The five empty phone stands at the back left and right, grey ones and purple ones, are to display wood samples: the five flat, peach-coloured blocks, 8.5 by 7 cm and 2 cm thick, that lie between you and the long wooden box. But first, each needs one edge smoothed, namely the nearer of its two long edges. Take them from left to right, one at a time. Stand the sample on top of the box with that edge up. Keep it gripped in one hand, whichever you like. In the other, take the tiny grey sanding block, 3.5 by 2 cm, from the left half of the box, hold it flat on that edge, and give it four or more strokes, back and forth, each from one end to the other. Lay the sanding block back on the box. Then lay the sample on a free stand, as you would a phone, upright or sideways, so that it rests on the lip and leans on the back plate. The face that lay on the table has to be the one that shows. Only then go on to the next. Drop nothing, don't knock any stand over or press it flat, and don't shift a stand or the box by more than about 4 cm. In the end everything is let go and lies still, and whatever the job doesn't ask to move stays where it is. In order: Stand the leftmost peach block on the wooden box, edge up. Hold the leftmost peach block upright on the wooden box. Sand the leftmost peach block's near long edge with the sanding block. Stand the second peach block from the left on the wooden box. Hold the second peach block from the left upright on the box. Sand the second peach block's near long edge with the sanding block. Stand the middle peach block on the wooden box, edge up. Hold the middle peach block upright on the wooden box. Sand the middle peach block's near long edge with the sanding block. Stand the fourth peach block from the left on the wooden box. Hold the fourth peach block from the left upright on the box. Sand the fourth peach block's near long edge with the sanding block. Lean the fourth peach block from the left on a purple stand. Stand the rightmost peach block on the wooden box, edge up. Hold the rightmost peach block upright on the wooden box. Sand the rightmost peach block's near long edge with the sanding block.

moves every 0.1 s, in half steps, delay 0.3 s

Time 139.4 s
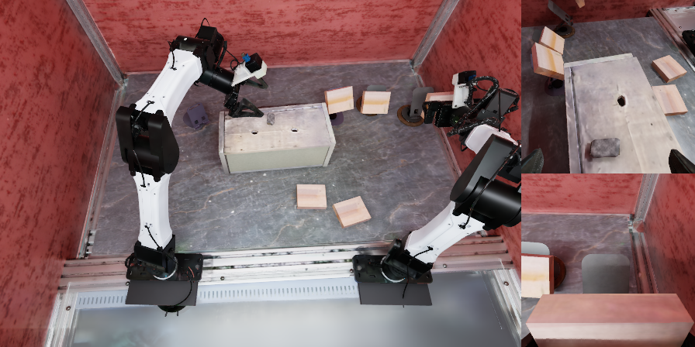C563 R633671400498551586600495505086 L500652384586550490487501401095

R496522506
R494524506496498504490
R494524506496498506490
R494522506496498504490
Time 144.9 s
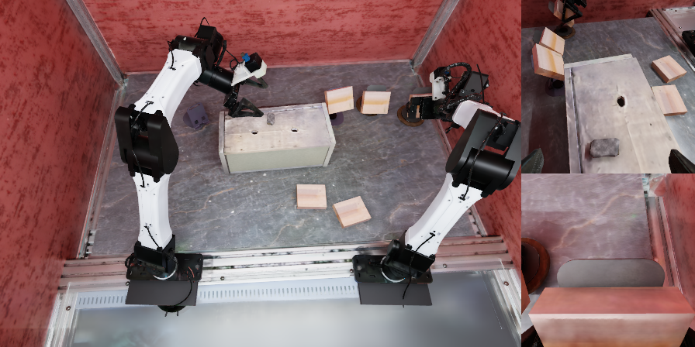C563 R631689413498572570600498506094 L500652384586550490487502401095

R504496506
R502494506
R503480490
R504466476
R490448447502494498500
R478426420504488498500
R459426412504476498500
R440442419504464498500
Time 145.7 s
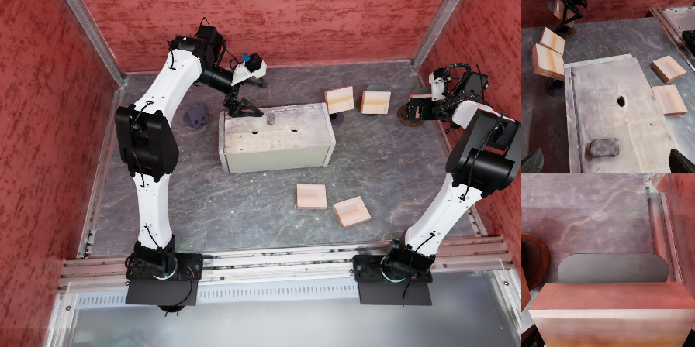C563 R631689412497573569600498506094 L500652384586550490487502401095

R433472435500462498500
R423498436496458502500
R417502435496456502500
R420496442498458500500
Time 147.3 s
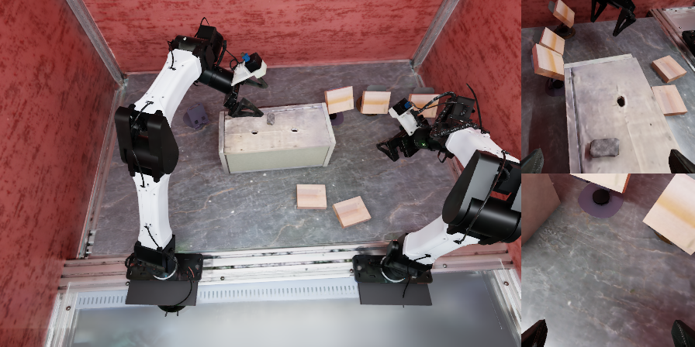C563 R593684379460575553576496565094 L500652384586550490487502401095

R408504424496460506500
R408504422496460506500
R410504421493460508500
R412504421493460508500
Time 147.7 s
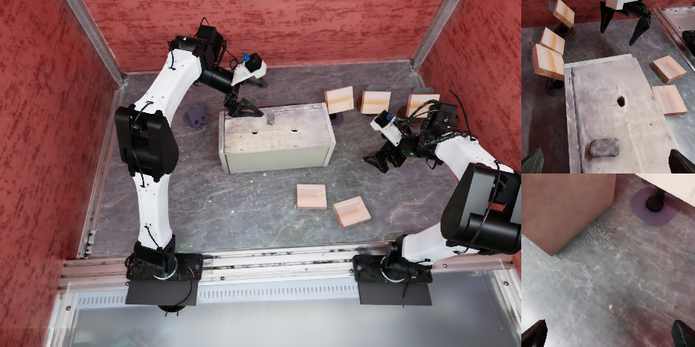C563 R579685371451575544562495578094 L500652384586550490487502401095

R412504421493460508500
R416506421493462508500
R418504423492462505500
R418504423492462505500
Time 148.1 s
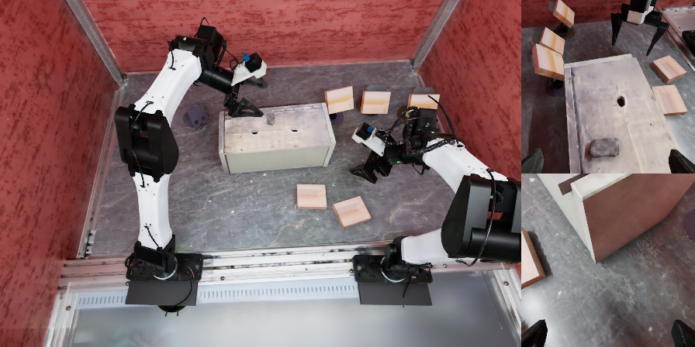C563 R566686362443576533545496589094 L500652384586550490487502401095

R423504428492464505500
R430510426492466505500
R437512431492468505500
R443512437492472505500
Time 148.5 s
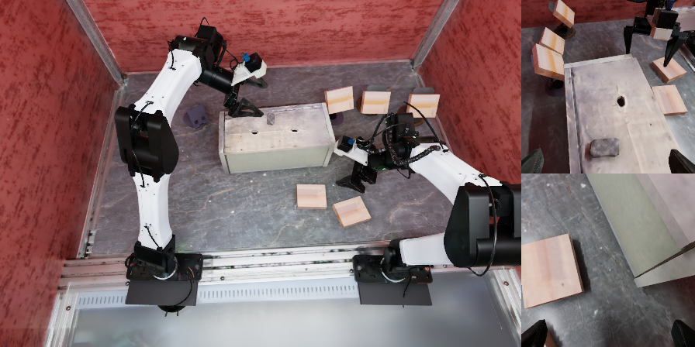C563 R552687354438576520526496596094 L500652384586550490487502401095

R452506448494476506500
R467514461496482506500
R480522468494488506500
R488528471492492505500
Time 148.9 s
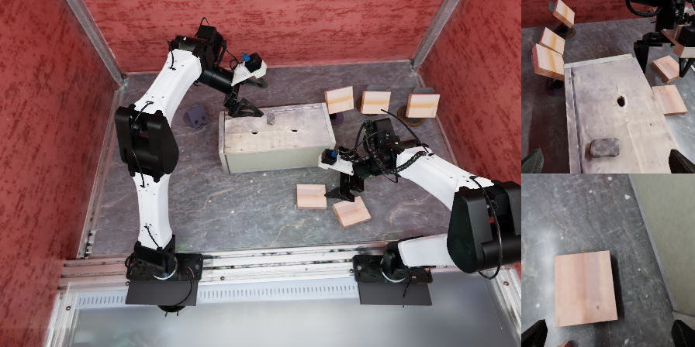C563 R542689346436576508510498599094 L500652384586550490487502401095

R488526473492492505500
R488520475494492506500
R488518475494492506500
R488518475494494506500
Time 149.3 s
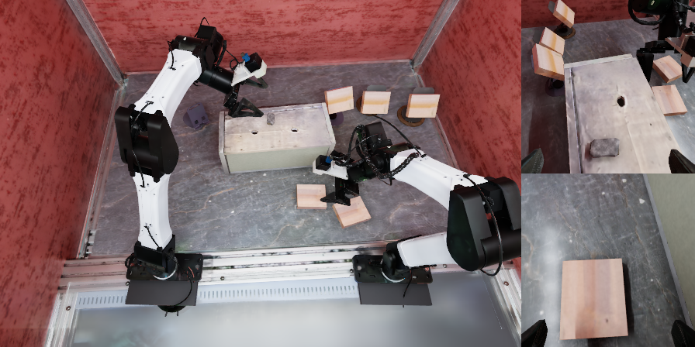C563 R539692344436576506506498600094 L500652384586550490487502401095

R490518473492494503500
R492514475492494503500
R494508477492496503500
R496506476492496503500
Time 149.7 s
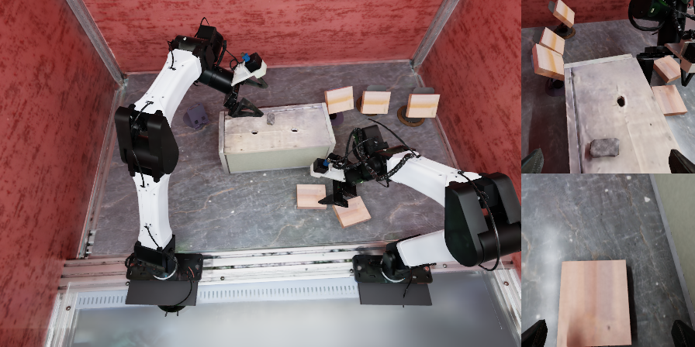C563 R538694344435576505504497600094 L500652384586550490487502401095

R498506476492496503500
R498506474490496503500
R498506474490498503500
R498504478492498503500
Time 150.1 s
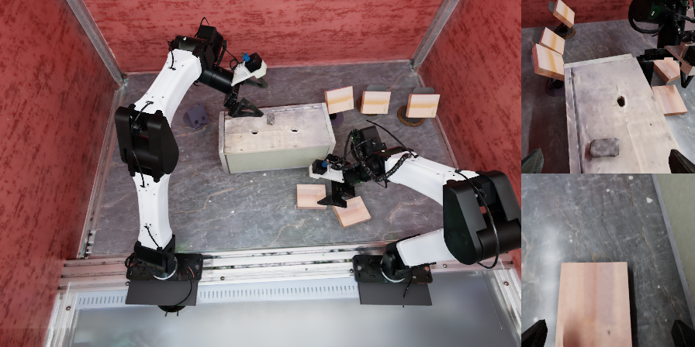C563 R537695344435576505503496600094 L500652384586550490487502401095

R499502482492498503500
R499498488
R498498494
hold
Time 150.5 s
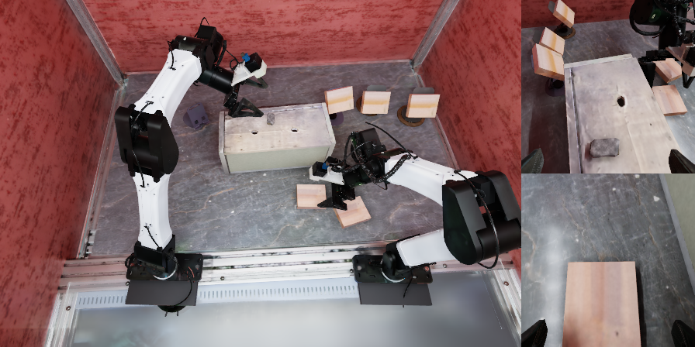C563 R537696342434576502502499600094 L500652384586550490487502401095

hold
hold
hold
R491510513506502500500
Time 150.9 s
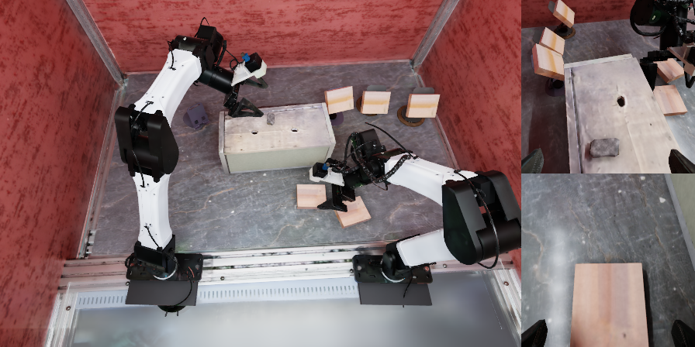C563 R537696340434575500502501600094 L500652384586550490487502401095

R480520524512502503500
R476532520510502503500
R481536517506504500500
R485532515506504500500
R491518517506504500500
R493516513506504498500
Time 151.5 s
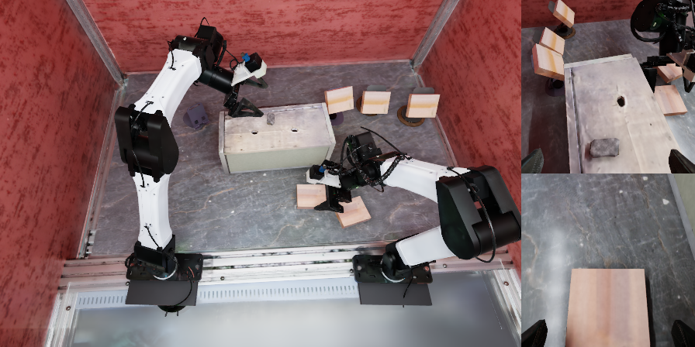C563 R535699341433574501500500600094 L500652384586550490487502401095

R495516512504504498500
R496518506
R498522504498502496500
R498520504
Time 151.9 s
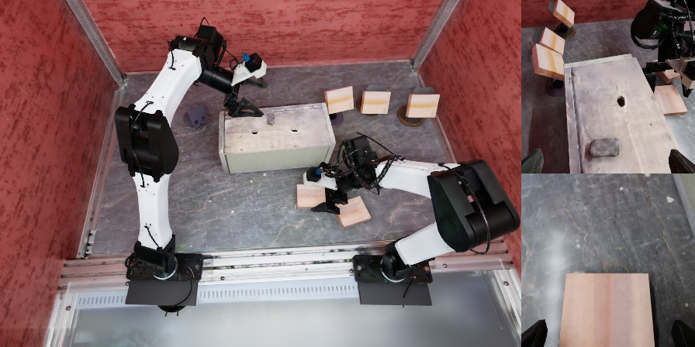C563 R533702341432573501500499600094 L500652384586550490487502401095

R498522502498502494500
R500516504
R502512506
R503510508502504496500
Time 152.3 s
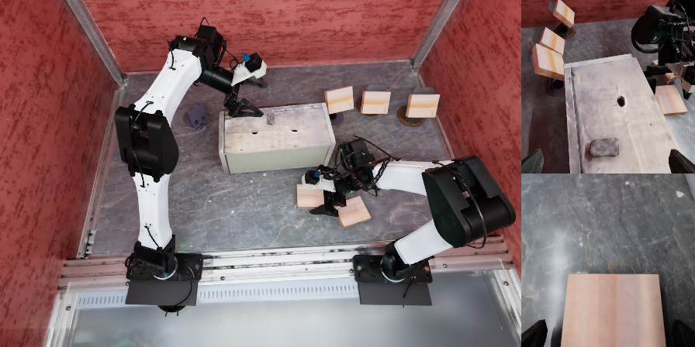C563 R532705340432574499500501600094 L500652384586550490487502401095

R503510510502504496500
R503510508502504496500
R503508508502504496500
R503506508502504496500
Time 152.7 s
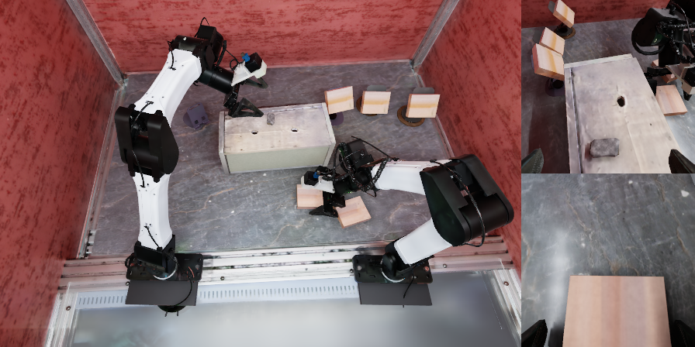C563 R532705339432574498499501600094 L500652384586550490487502401095

R504504506
R502504504
hold
hold
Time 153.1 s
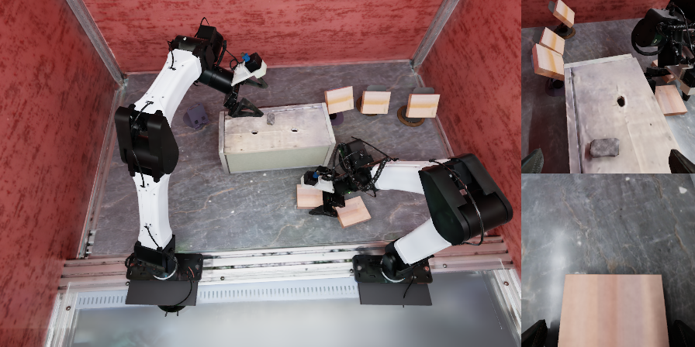C563 R532706340433574500500501600094 L500652384586550490487502401095

hold
hold
R500500498500500500460
R500500498500500500460
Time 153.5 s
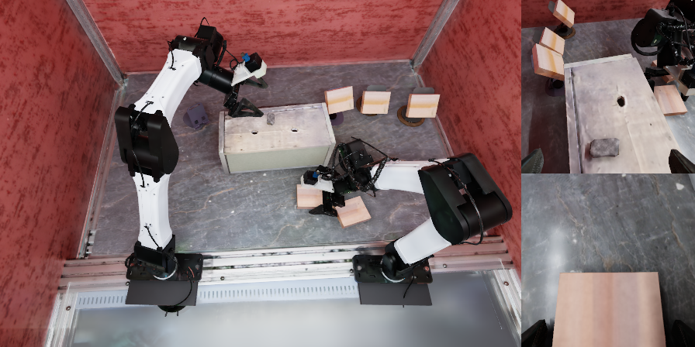C563 R532707340434575501501500600094 L500652384586550490487502401095

R500500500500500500460
R500500500500500500460
R500498500500500500460
R500498500500500500460
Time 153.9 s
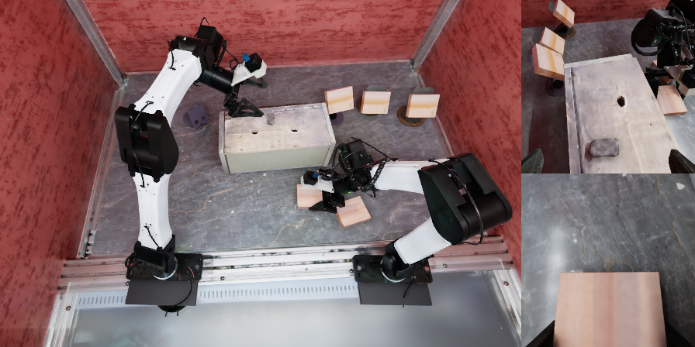C563 R532707340434575501501500600072 L500652384586550490487502401095

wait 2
R498472496
R498444494
R492416493492504505490
R486396501485508511490
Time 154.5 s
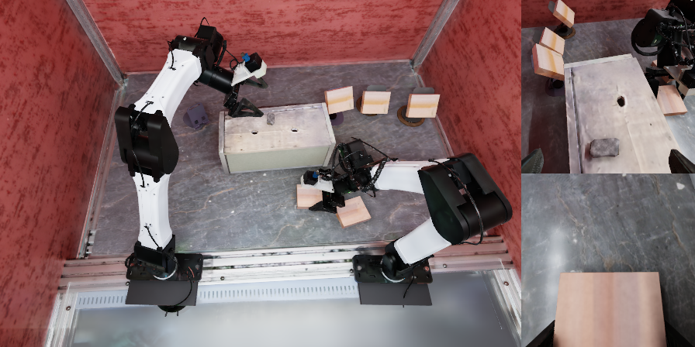C563 R532707340434575500501500600072 L500652384586550490487502401095

R486414503483508513490
R482428495471512518490 L501500490500496496500
R481438488460516523490 L502500478500492494500
R474434494456520529490 L503494464503488490500
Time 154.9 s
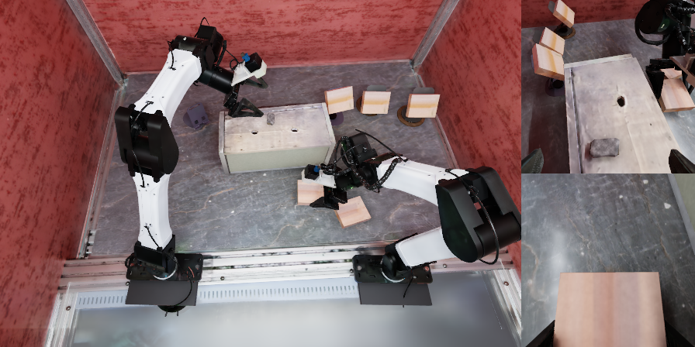C563 R532698340434575501503501600072 L500652384586550490487502401095

R472430504453522532490 L507468462513484485500
R471430506453524534490 L511456459520480479500
R471432506451524534490 L513456457520476477500
R471432506451524536490 L518460455518474475500
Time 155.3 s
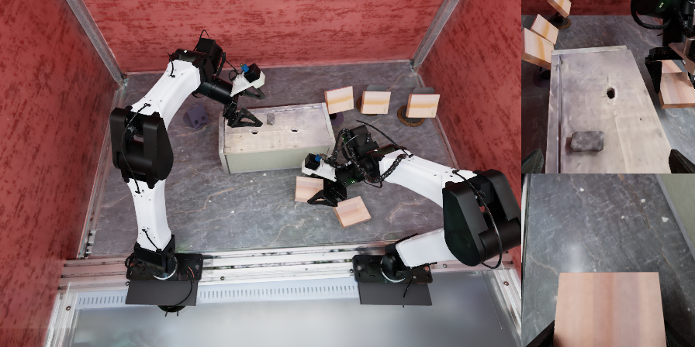C563 R530691339429570494511519598072 L499657379586550491492495400095

R469430508451524536490 L521462460520474474500
R469428512453524536490 L519462463520472476500
R469424516455524537490 L516460469520468476500
R469422518457522539490 L514458469520466476500
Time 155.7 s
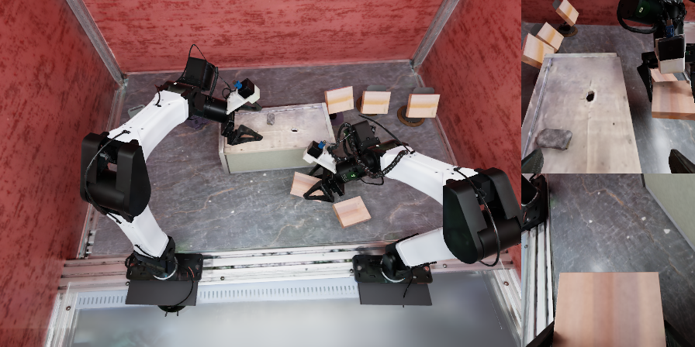C563 R527685339420560490520542588072 L498656367590544502504498400095

R471422516459522539490 L512456469520466476500
R473422512459522539490 L510456469520464476500
R473422508459522537490 L508454471520462474500
R473418510463520537490 L507456468520462474500
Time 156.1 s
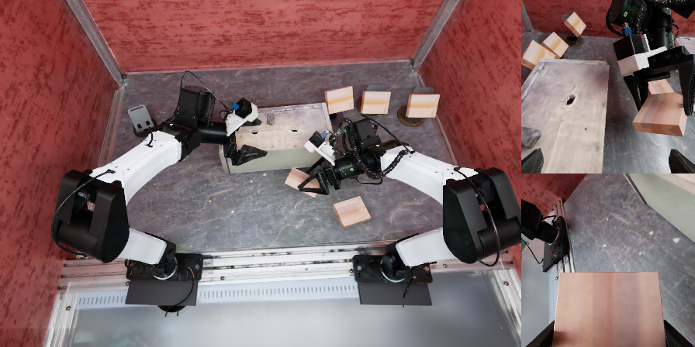C563 R523680340412547489526564572072 L500657356592536515516500401095

R473416514463520537490 L505454468518460471500
R471414514465520537490 L505452468518460471500
R471412514467520538490 L501452468516458471500
R473408514471520538490 L498452472516456469500
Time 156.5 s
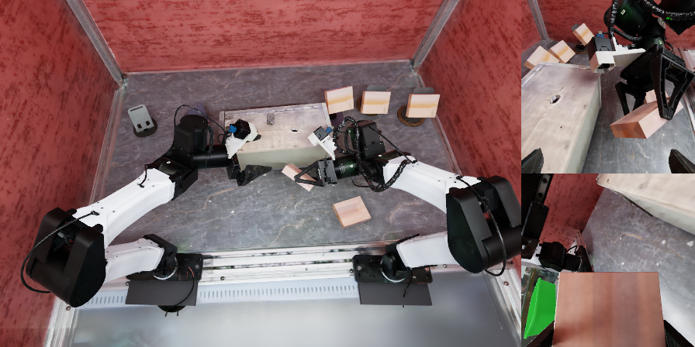C563 R521675341406534494527583550072 L501657345592528528528501404095

R475406516475520536490 L496454478514456471500
R480416519486516529490 L492456495512462475500
R484418521490518527490 L501456514512464475500
R486422519490520527490 L508456523512466477500
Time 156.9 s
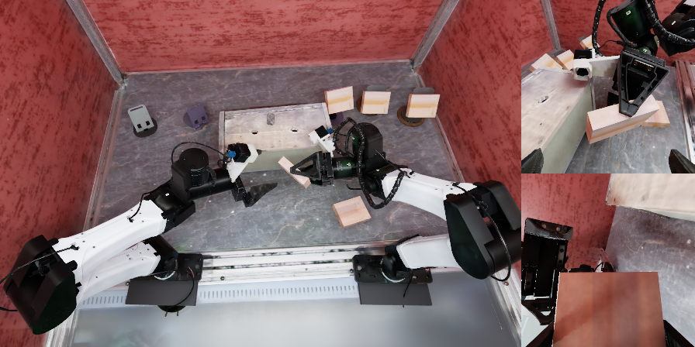C563 R517670341402521499520595524072 L504656334590520539540502408095

R489430515490520525490 L515460519510470479500
R491436513496516522490 L514458521510478479500
R495436516502514520490 L508454529512480479500
R495440514507512517490 L508456529510484481500
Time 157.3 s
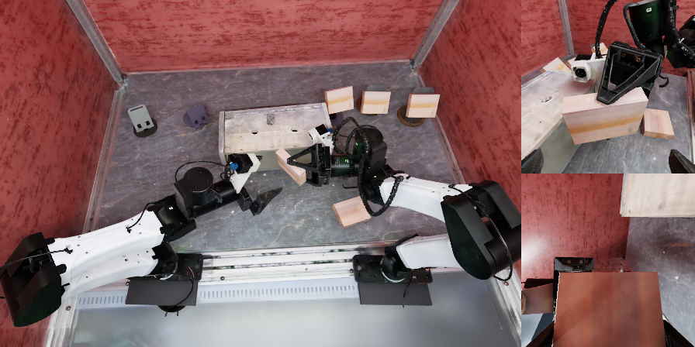C563 R514665342401513504513599510072 L505656332586515548549502413095

R495444512509512517490 L510454525510488481500
R497446510509512515490 L512448523512492481500
R499450510511510515490 L512446521512492481500
R501452508515508513490 L511440515512494481500
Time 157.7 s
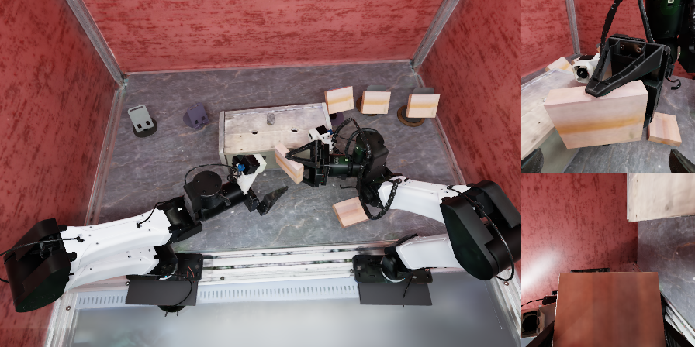C563 R513662343401508509508600497072 L508658333583515554554502416095

R501456508517506511490 L507434513512494479500
R502458506519506510490 L505432512512494479500
R502458506521504510490 L505432512514494479500
R502458506521504510490 L505434512514494479500
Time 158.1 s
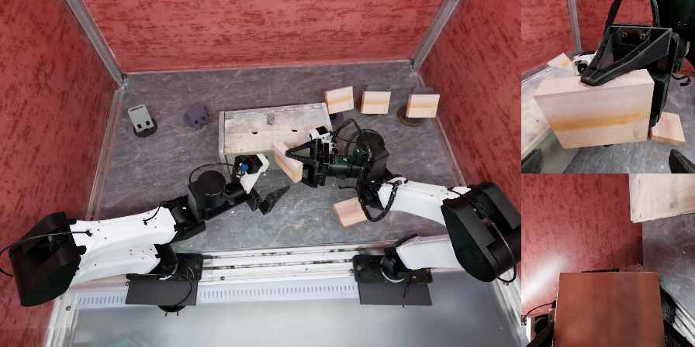C563 R512661343401506511506600493072 L509660334583516554554502416095

R500462504519502508490 L505440510512496481500
R500472504515502507490 L504458506507496487500
R500480504510502505490 L502478504505498492500
R500488504508502503490 L500492502
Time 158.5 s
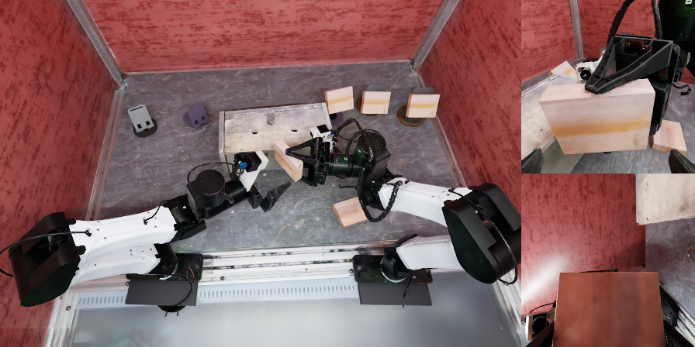C563 R512658343401504513504600496072 L510655335582511556556502417095

R500496502
L500506498
L500506498
L500506498
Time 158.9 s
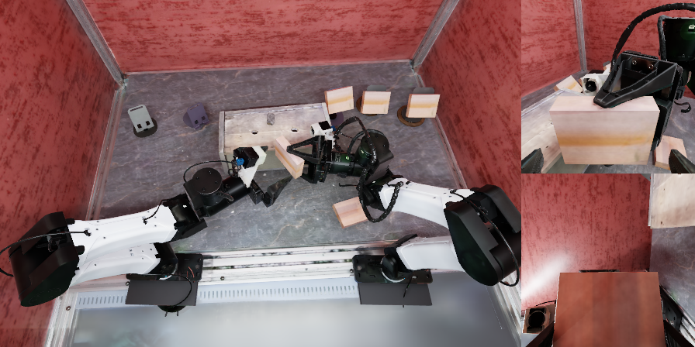C563 R512655343401501514501600501072 L510650336582504557557502418095

L500506500
L500506498
L500506498
L500506498
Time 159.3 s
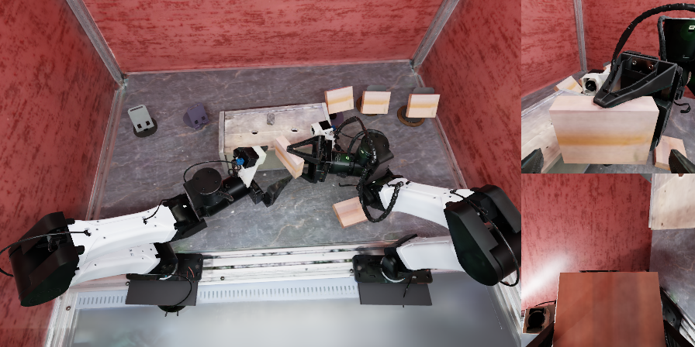C563 R512655344401501514501600502072 L510650336582504557557502418095

L500506500
L504506506
L509508511
L519506516
L525494518
L521480516504500494500
L519476514505500492500
L517476511505500492500
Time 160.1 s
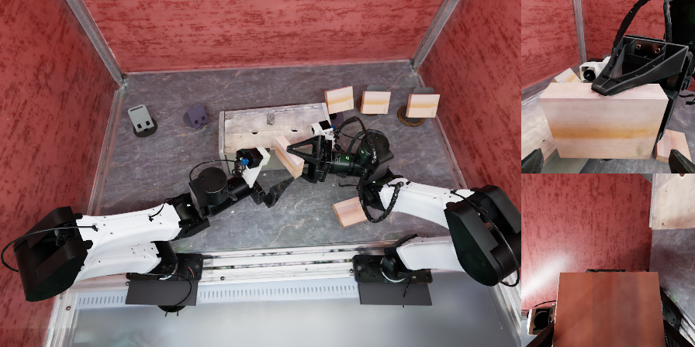C563 R512655344401501514501600502072 L511654337582508557557502418095

L517480511504500494500
L517482511504500494500
L515482511504500494500
L517482511504500494500
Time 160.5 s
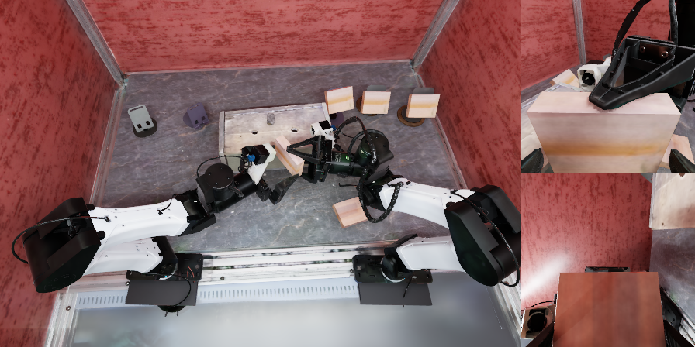C563 R512655344401501514501600502072 L515654340582509557557502418095

L513480509504500494500
L509480507505500492500
L506480504504500494500
L504482502504500494500
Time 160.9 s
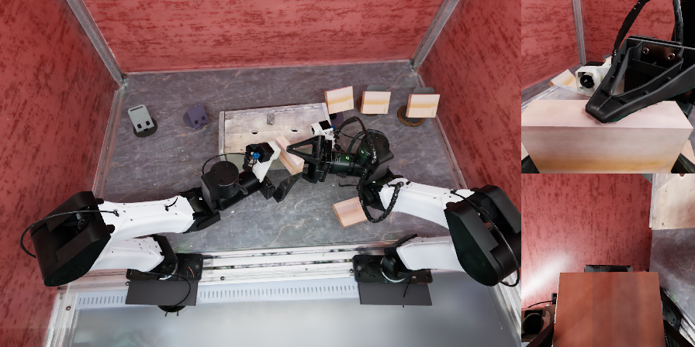C563 R512655344401501514501600502072 L517655341582509557557502418095

L502484502504500494500
L502484502504500494500
L502486502
L502492502
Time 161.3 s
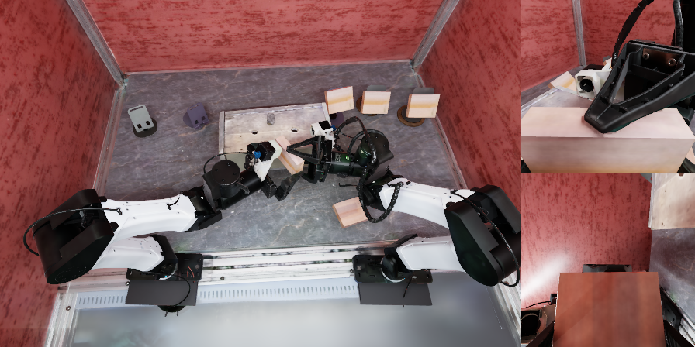C563 R512655344401501514501600502072 L517654341582508557557502418095

L502496502
L500500500
hold
hold
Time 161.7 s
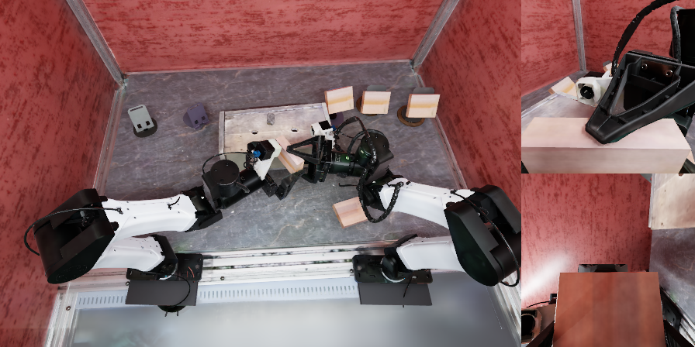C563 R512655344401501514501600502072 L518652342582505557557502418095

hold
L498500500500500502460
L498500500500500502460
L500500498500502502460
L500500498500502502460
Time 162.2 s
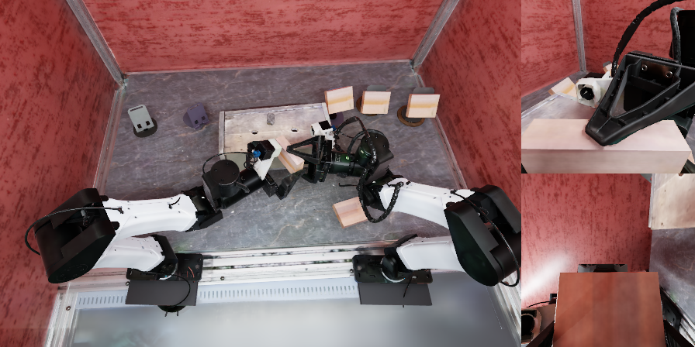C563 R512655344401501514501600502072 L518652342582505558558502418090

L500500498500502502460
hold
hold
R500500502498500500523
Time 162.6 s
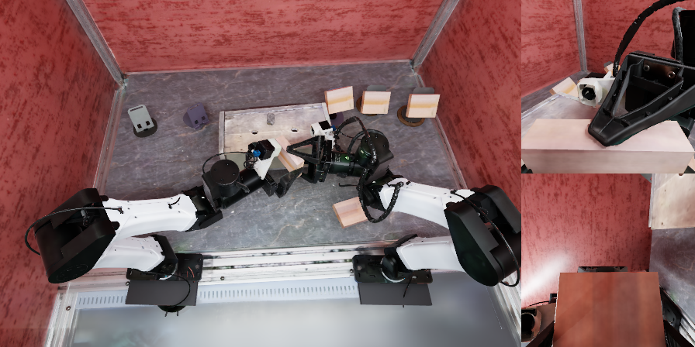C563 R512655344401501514501600502072 L518652342581505558558502418086

R500502500498500500523 L500502498
R500502500500500500522 L500504498
L500496500
L498492502
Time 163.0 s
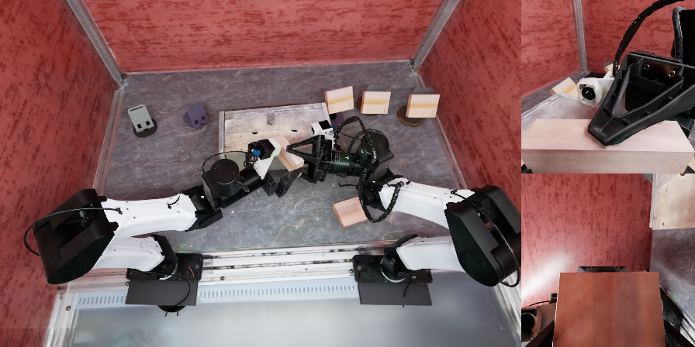C563 R512655344401501514501600502083 L518652342582506557557502418086

L498492502
R524500496 L498492502
R551498494 L498492502
R564498497506496494500 L498492502
R568508499513492489500 L498496502
R537518509522486482500 L498504502
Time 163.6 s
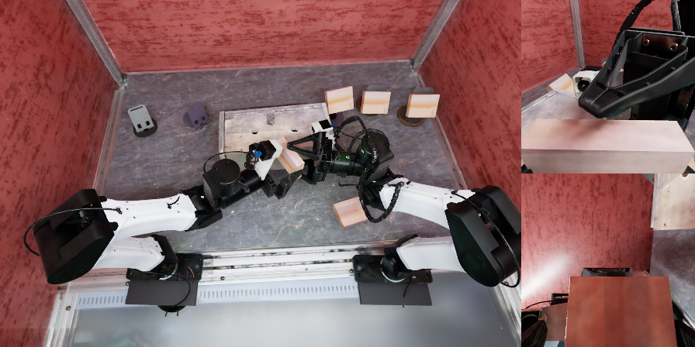C563 R513654344401500514500600503094 L518653341582507556556502417086

R511524519530482476500 L498504502
R490520527538480475500 L489506515
R487530535538484475500 L478508526
R489540537536486473500 L464512543
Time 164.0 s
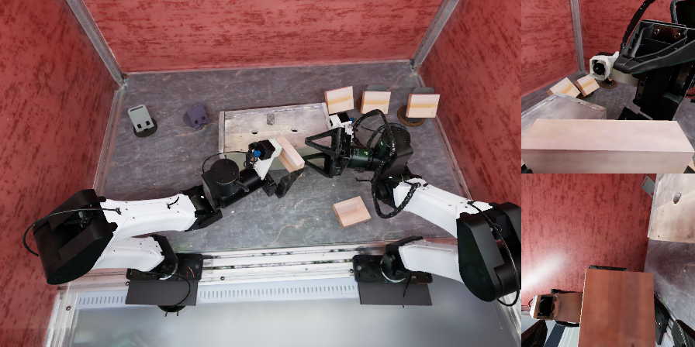C563 R522651347401502515504599514094 L518652341582505556556502417086

R489542537536486473500 L462514545
R491538535536484475500 L458520545498508502490
R491538533536484475500 L458526545498512504490
R494538520524486480500 L476528526496514506490
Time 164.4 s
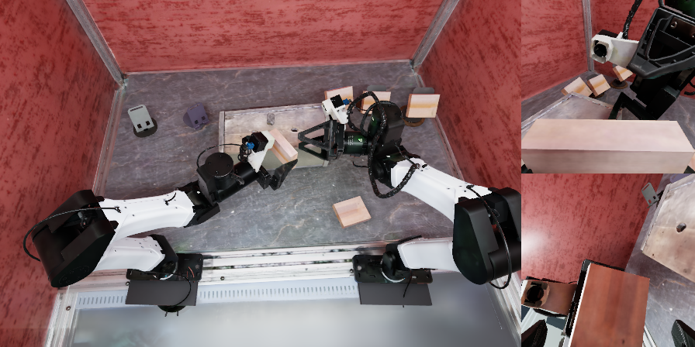C563 R520651353401509510512593534094 L514652347580505560560502420086

R495538518524488482500 L478528526496516504490
R494538522524488480500 L476524530498518504490
R494534520519490483500 L482518525498516502490
R494532526524490482469 L475510534500514502490
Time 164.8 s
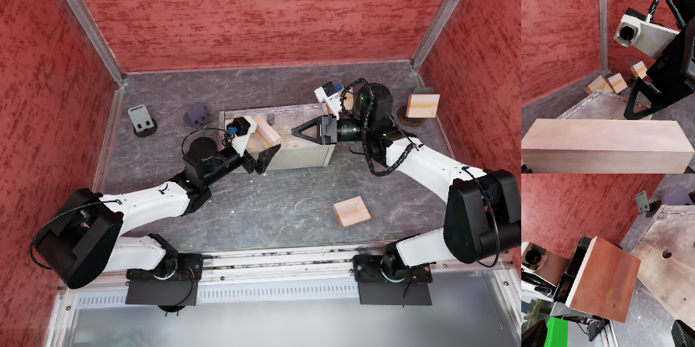C563 R518651361402518507519581556094 L504653358577505563563502423086

R494534526526488480469 L477500536502516500490
R491534535530488476483 L477506538502516500490
R489534537534486477500 L477520536502512500490
R489538533534486475500 L497528512500514500490
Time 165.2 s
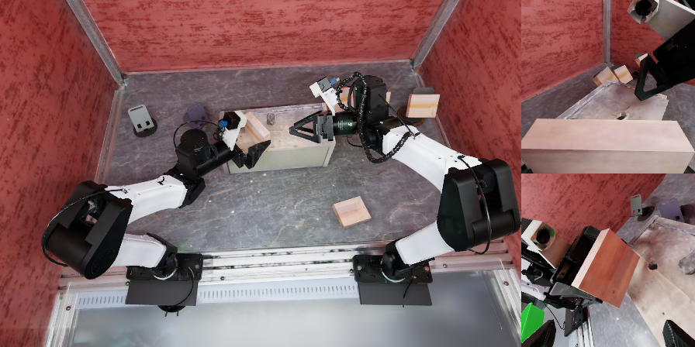C563 R517652366403525507522567570072 L498657365579508561561501421086

R490540531534486475500 L508530501502514500490
R490540531534486475500 L510522495502512498490
R489538533534486475500 L509520493502510498490
R489538533534486473500 L505524492500508500490
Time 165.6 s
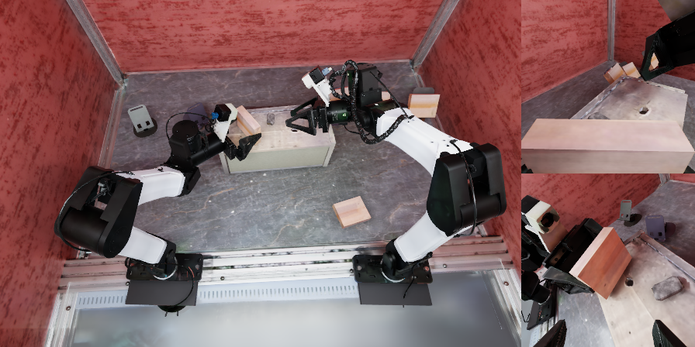C563 R515652374406533509524547585064 L493660372579509560561501420086

R489538533534486473500 L505528490498506500490
R487544533532486472500 L505530490496506502490
R486546531530486474500 L503528488496506502490
R488546519518490479500 L503524488494506502490
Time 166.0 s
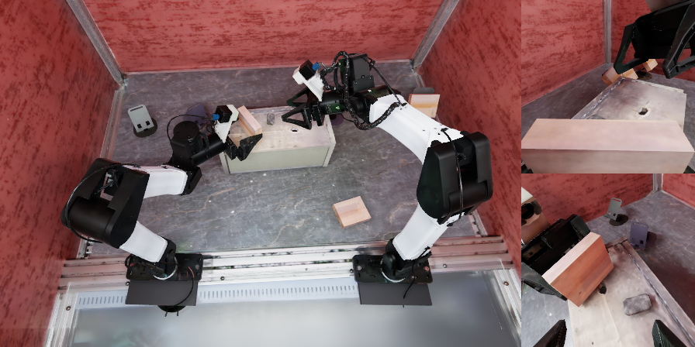C563 R512653382410541513523522595064 L493661372581506559559503419086

R489548507507492485500 L503524488494506502490
R488548501499494490500 L503528488494506502490
R486546499494496494500 L503528488492506501490
R486542499492498495500 L501524490494504502490
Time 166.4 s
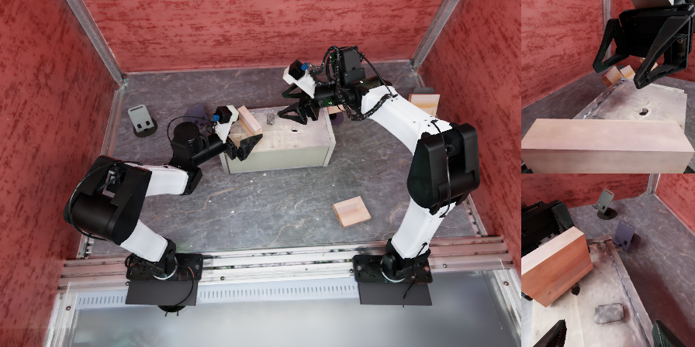C563 R510655387413547517519501598064 L493661373581505559559503419086

R486536501494498498500 L500512494
R486536501494498498500 L500510496
R486540501492498497500 L502510496
R488540499490498497500 L500510498
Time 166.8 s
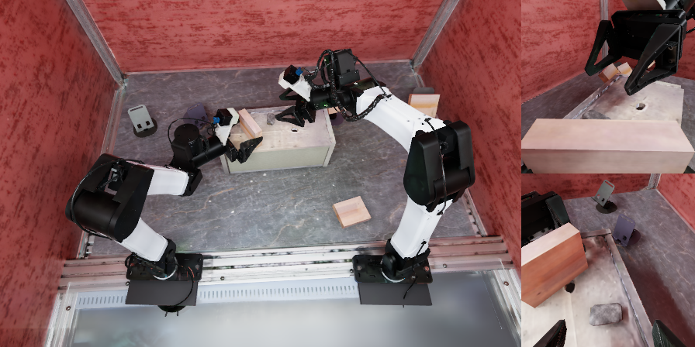C563 R508658388415550517518497598064 L494663372582506557557503418086

R490534497490498499500 L500510498
R494528496490498499500 L500510498
R496526496490498499500 L500510498
R496526494490498499500 L500510498
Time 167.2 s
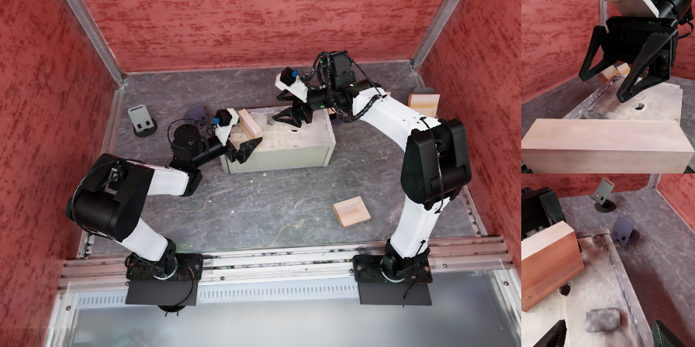C563 R507660389415550517517496598064 L494663371582506557557503418086

R496526494490498499500 L500510498
R496522494490498499500 L500510498
R497516492492498499500 L500510498
R499508492 L500510498
